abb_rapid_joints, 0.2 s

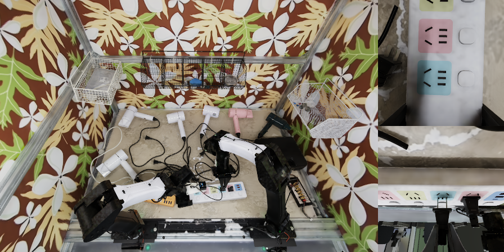R joints 39 116 87 -92 -17 27, 169 -99 82, -59 -8 -81, 12 -99 1, 13. L joints -53 79 35 -24 11 27, 142 62 27, 5 -41 -91, -99 -12 0, 78. Camera -108 68 887, 62 -1 -78, -1 -100 0
T_ROB_R: MoveAbsJ [38.7,116.5,87.3,-91.9,-17.2,27.4], vmax, fine, tool0;
T_ROB_R: g_MoveTo 13.0;
T_ROB_L: MoveAbsJ [-53.2,78.6,35.3,-24.3,11.2,27.2], vmax, fine, tool0;
T_ROB_L: g_MoveTo 78.4;

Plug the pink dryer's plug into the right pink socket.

T_ROB_R: MoveAbsJ [38.7,118.1,87.5,-94.4,-17.1,27.5], vmax, fine, tool0;
T_ROB_R: g_MoveTo 0.0;
T_ROB_L: MoveAbsJ [-53.2,79.0,35.5,-25.0,11.0,27.1], vmax, fine, tool0;
T_ROB_L: g_MoveTo 68.9;
